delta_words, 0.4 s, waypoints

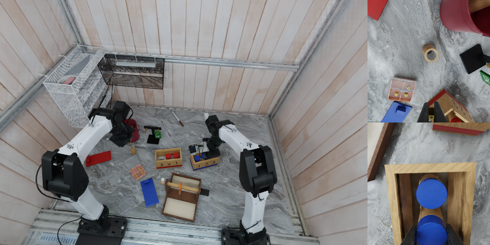R 125 799 446, -25 97 -2, -22 -3 97, 31. L -263 719 473, 4 98 18, 56 -17 81, 7. Camera 880, 1 77 64, 100 -2 0

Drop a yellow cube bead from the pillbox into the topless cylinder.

R right 3 down 3 near 4 tipnear 2 ccw 1 tipright 1 open 13 L left 18 down 83 away 38 tipnear 11 ccw 12 tipleft 1 close 7
